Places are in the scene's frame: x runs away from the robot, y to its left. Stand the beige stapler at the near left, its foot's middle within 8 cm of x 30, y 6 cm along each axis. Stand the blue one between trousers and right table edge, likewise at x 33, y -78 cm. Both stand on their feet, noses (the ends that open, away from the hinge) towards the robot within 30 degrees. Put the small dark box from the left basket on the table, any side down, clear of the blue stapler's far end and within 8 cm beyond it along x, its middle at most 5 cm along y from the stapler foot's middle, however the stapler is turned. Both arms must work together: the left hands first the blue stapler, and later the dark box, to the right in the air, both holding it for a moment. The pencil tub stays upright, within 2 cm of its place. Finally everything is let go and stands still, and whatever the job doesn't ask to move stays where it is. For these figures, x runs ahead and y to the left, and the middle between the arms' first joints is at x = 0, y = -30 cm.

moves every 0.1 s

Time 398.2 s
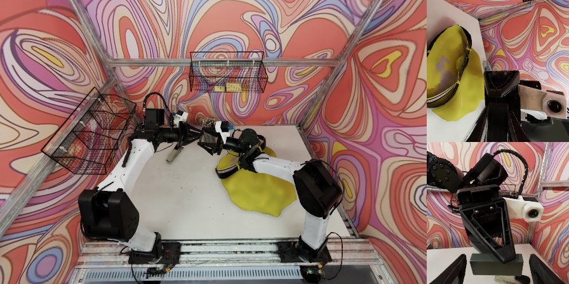C550 R487618358403482518519493598071 L488618360593526526530406484022

hold
hold
R500499500500500501468
R500499500500500501468
R500499500500500500483
R501499501500501501490
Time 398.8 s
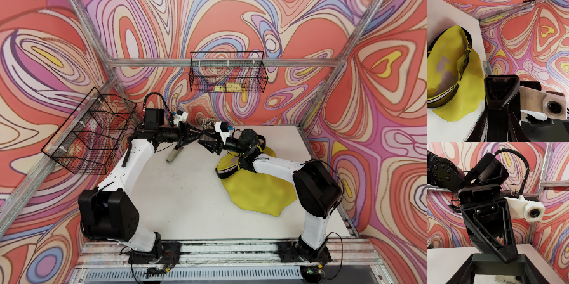C550 R487619358403482517519492598049 L488618360593526526530406484022

R501499501500501501490
R501499501500501501490
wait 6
R501499500 L501500499500500500524
R501498500 L501500499500500500524
R515502499 L494498497499500500520
R527508494499499498490 L487497496
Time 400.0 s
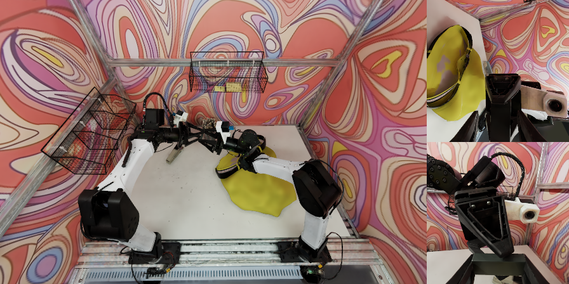C550 R488620359404481520522493597049 L488618360593526526531406486044

R533512502497502496490 L483498497501500501506
R536504512497504495490 L480497500503500503506
R534497518498505495490 L481499501504500504500
R523498509498502495490 L488500500503501503500
R519505512496503494490 L490507503503500505513
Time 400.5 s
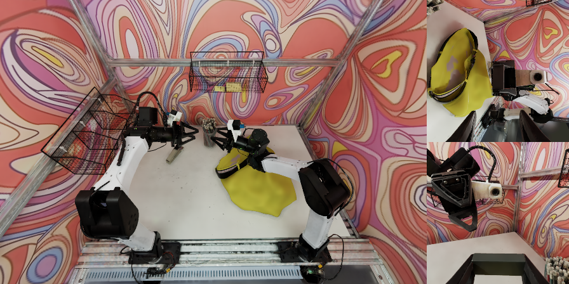C550 R501625368406487532532498595049 L482618360591529528534407485053

R518510516494504492490 L491511507504499507513
R523512524493507491490 L488514512505498509506
R520506520495506493490 L489512511505498508500
R520504522495506493490 L488513513505497509511
R519506522495506492490 L488514513505497510511
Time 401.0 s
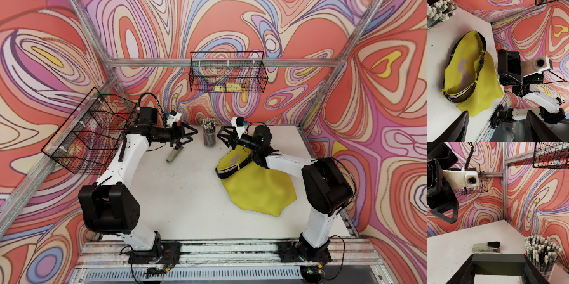C550 R508630377410497542542503591049 L480623363589535529541411482070

R523509528494508491490 L487516516506496511506
R519509521495506492490 L489513513505497509500
R520514521493506492490 L488514513505497510507
R522519521491506491490 L487515514505497511507
R527522526490508490490 L485516516505497512500
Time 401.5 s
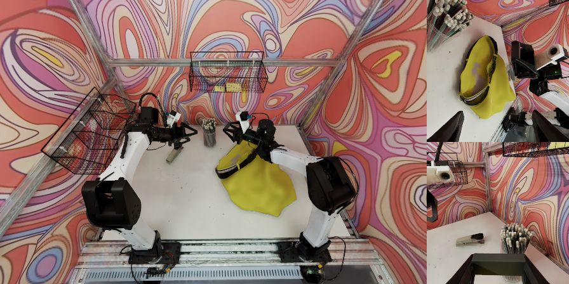C550 R517633387416506554554505584049 L477628367584543533551416479079

R521519519492505492490 L487513513504497510500
R522521517491505491490 L486514512504498510505
R523522516490505491490 L486515512504498511505
R530522520489507490490 L484517514505498513500
R524517514492505492490 L487513511504498510500
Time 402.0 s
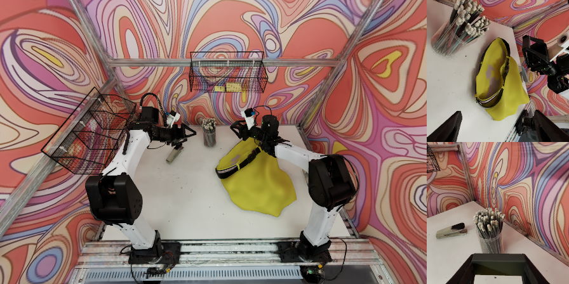C550 R528639397425519564566507575049 L473633370579551536560423477084

R525520512491504492490 L486514510504498511500
R526522511490504492490 L485514511504499511500
R532523514489505491490 L483517513504499513500
R526517510491504493490 L485514511503499510500
R527518507490504493490 L485515509502499511500
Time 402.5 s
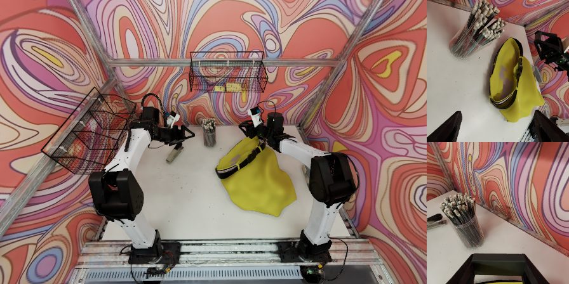C550 R540645404436532570575507566049 L470638373572558537568431475084

R528520505489503492490 L484514509503499512500
R534522506488504491490 L482516511503500513500
R527518504490503493490 L485513509502499510500
R528519501489503493490 L484515508502500511500
R529520499488503493490 L483515507502500512500
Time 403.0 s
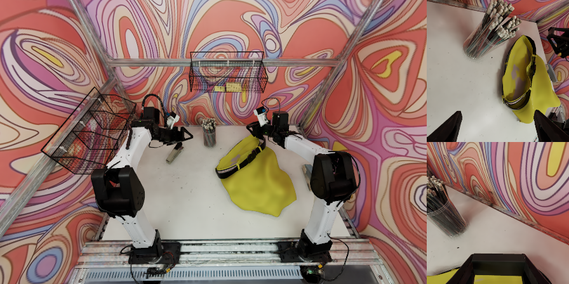C550 R553651407447545572582507557049 L466643376566565538575440473084

R535520500487504492490 L482517509502501513500
R528516499489502494490 L484514508502500510500
R529517496488502494490 L484514507501500511500
R528519492487502494490 L483515506501501512500
R534520492486503493490 L481517507501501513500
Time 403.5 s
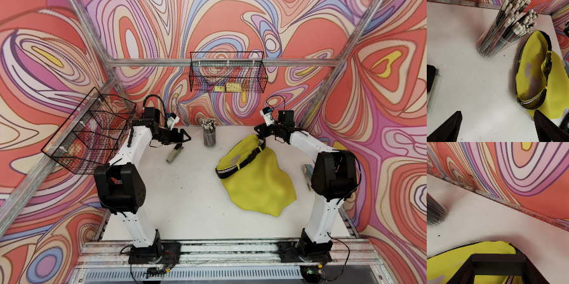C550 R566657409458557571588505548049 L463648378559571538581449471084

R527516492488502495490 L484514506501501510500
R529517490487502495490 L483514505501501511500
R529517486486501495490 L482514505501502512500
R535518485485502495490 L481515506501502513500
R528515486487501496490 L483513505500501510500
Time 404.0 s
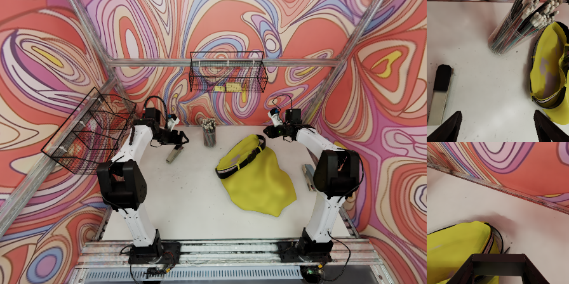C550 R581662408470569566592503539049 L459653379551577537585459468084

R528515483486501497490 L482514504500501511500
R527516480485501496490 L481514504500502511500
R532516478484501496490 L480515504500503513500
R525513481486500497490 L483512503500502510500
R526513478485500498490 L483513502499502511500
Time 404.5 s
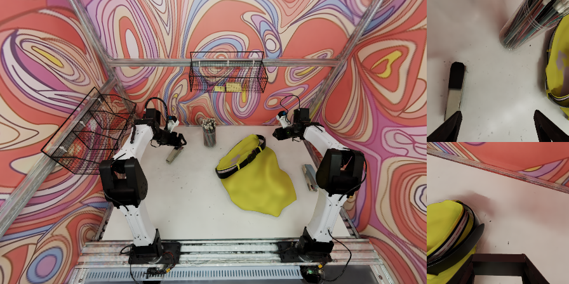C550 R595666405481579558595500531049 L454657380544582536588468465084

R525513474484500498490 L482513502499503511500
R530513470482501498490 L480515503498503513500
R523511474485500499490 L483513502498502510500
R523511471484500500490 L482513501498502511500
R522511467483500500490 L481513500498503511500
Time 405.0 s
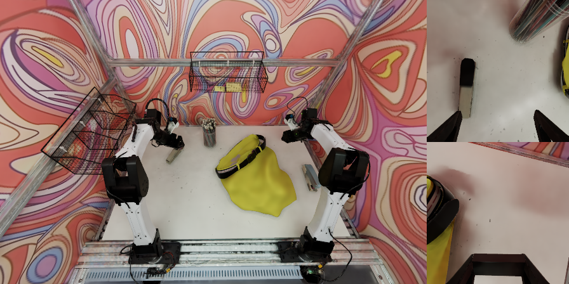C550 R607669398489588547597498525049 L450661381536587533590477462084

R526510463481500500490 L479514501498504512500
R520508469484500501490 L482512501498503510500
R520508466484500501490 L482513500498503510500
R517508464483499501490 L482512500498503511500
R518508463482499502490 L481512500498503511500
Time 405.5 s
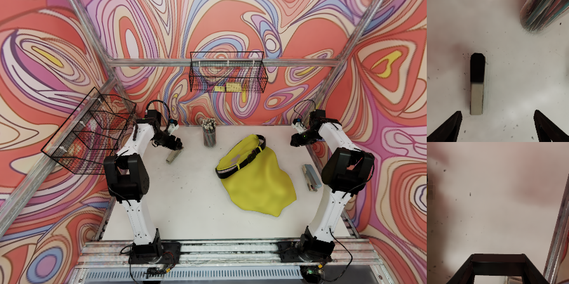C550 R619671390496594534598497521049 L446665381528591531590486458084

R518507466484500502490 L482511500498503510500
R513506468485499503490 L482511500498503509500
R507505471486499503490 L483510500498502509500
R503503475488498504490 L484510500498502509500
R502503478490498504490 L486509499498502508500
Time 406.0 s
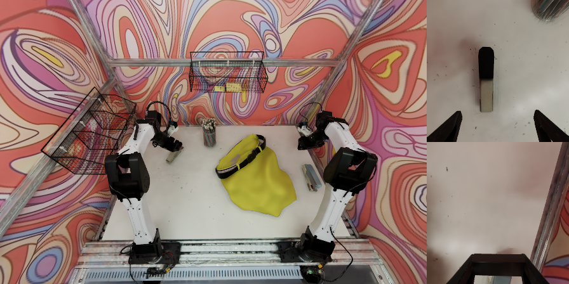C550 R627673383501597523598495518049 L442668381522593529589493454084

R498503480491498505490 L488507499498501506500
R498502482492498505490 L489506499498501505500
R497502484493498505490 L489506500498501505500
R498501484493498505490 L489507500498501505500
R498501484493498506490 L489506499498500505500
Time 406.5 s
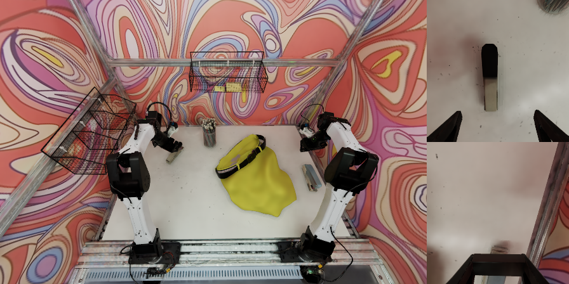C550 R630673381502598518598495517049 L441669382519594528588497452084

R498501485493498506490 L489506499498500505500
R496502485493498506490 L490506499498500504500
R494502486494498506490 L491505499498500504500
R492501487495498506490 L492505499498499503500
R492501488495498506490 L492504499498499503500
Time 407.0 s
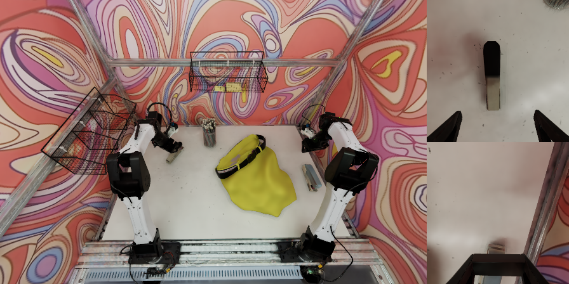C550 R631674380503599516598495517049 L440670381517595527587499452084

R492501488495498506490 L493503499498499502500
R491501488495498506490 L493503499
R491501488495498506490 L494503499
R492500490496498506490 L496502499
R493500493498499505490 L498501499
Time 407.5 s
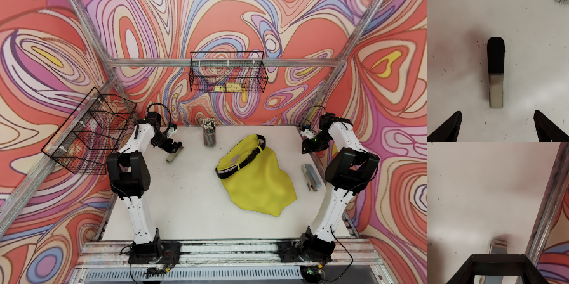C550 R631674377500599513598498518049 L438671381515596526588499452084

R494500497499499504490
R496500499
R497500499
hold
hold
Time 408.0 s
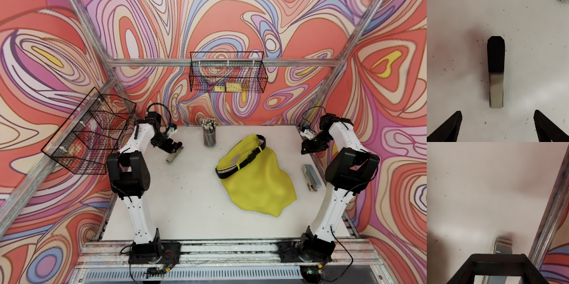C550 R629674377497599512598501519049 L438671381515596525588499452084

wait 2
R504512502496500499490 L501508504498500501493
R507524503493500498490 L503517507496500503493
R508534503490500498490 L505529511493501504484
R508536499489500497490 L506534509491501505488
R507527498491500497490 L508531507491501505494
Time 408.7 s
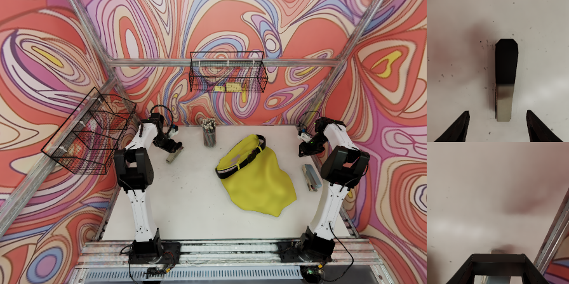C550 R631684378496600504598503518049 L437680386511597520588500452066

R506519498494500496490 L509525503493501504500
R505515499496500496490 L508518501495500503500
R504514499497500497490 L506515500497499502500
R503515499497500497490 L505513501
R503512499498500497490 L506510500
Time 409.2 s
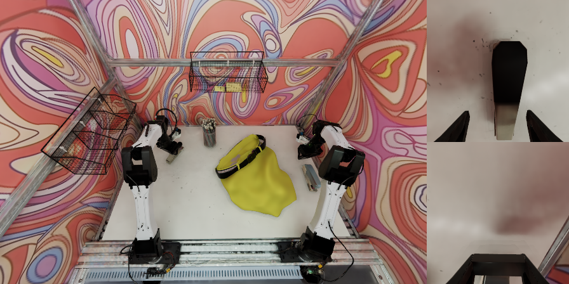C550 R632690378498600500598502518049 L438686386508599515588500452066

R502512499498500498490 L507510501
R502512498 L507511501
R501515497 L507514500
R500515496498500498490 L507515498
R500515496498500498490 L507515497
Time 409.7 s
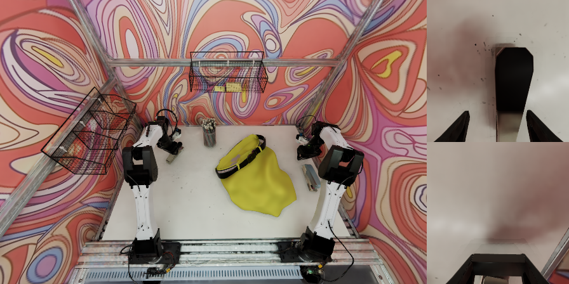C550 R632692378498600500598502518049 L438688388508598516588501452066

R501513497 L507514497
R501508499 L507512497
R501506499 L507510497
R501506497 L507509496
R501505496 L507509496
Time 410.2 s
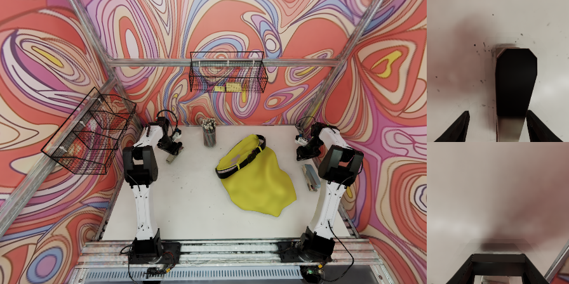C550 R632694379498600501598502518049 L438689388508598516588501452066

R501505496498500498490 L507509496
R500505496497500498490 L506507497
R501503497 L504505498
R501502498 L501502499
R500502498
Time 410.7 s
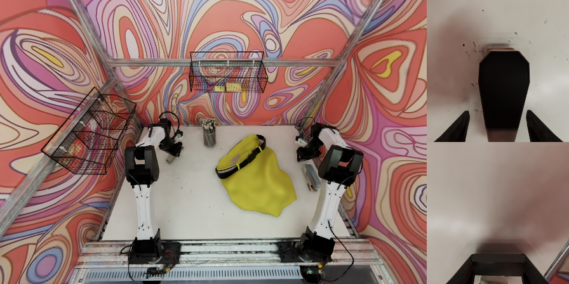C550 R633695378500600499598500518049 L440692387508599514588500452066

hold
hold
hold
hold
hold
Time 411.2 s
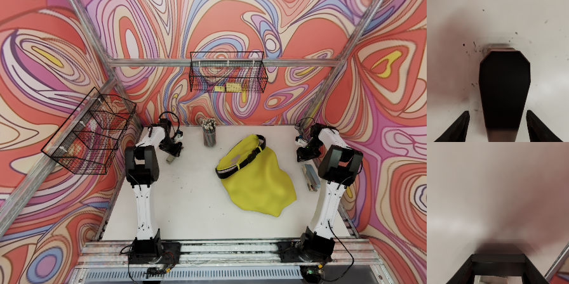C550 R633695378500600499598500518049 L440692387508599514588500452066

hold
hold
R499499501500500501518 L500499500500501500460
R499499501500500501518 L500499500500501500460
R499499501501500500513 L500499500500501500460
R500498502 L499499500500500500473
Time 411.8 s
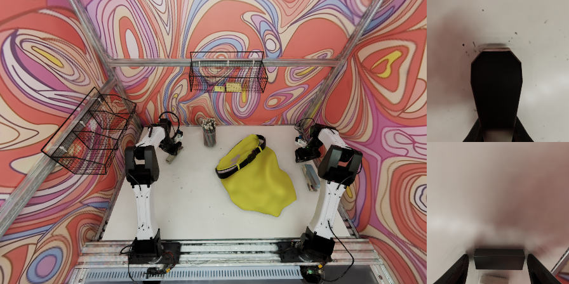C550 R633696377500600498598500518066 L440692387508599514588500452026

R500497502 L499499500500500500475
R500498501 L499499500500500500475
R500497501 L499499500500500500475
R500484501 L499486495500502500490
R500470501 L499473489500504500490
R498455501505500501500 L499471483500510500490
R496445500508500501500 L500468477501516500490
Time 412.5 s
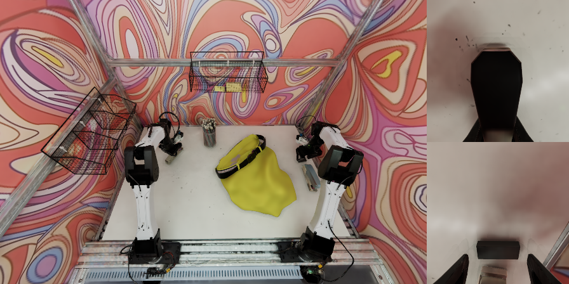C550 R633691378500600499598500518066 L440691384508599511585499448026

R494446497509499502500 L500469479502517499490
R492445496514499503500 L500470480504521499490
R490449495517499504500 L499472480505524498490
R488451494520500504500 L499476476505527497490
R490447502525500504500 L499476476505529497490
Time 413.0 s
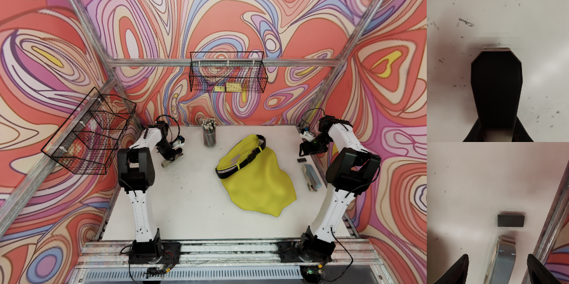C550 R628674374496599513598502518066 L439687373510599505569497427026

R496459507521500502500 L500477477506530497490
R502472510516500501500 L501478477506531497490
R504486510510500500500 L501480476505531496490
R504495506505500501500 L501482476505531496490
R504494504504500500500 L501484474505531496490
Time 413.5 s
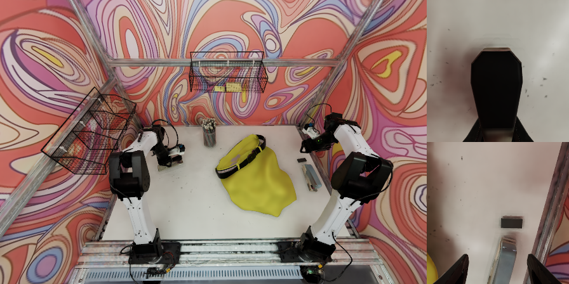C550 R626667375494596526598501519066 L438685362513599501538496408026

R504493504504500500500 L501486471504531496490
R504493503504500500500 L502486471504531496490
R503494502 L502487472505531496490
R501494501 L502491471504531496490
R500495500 L502494472504529496490
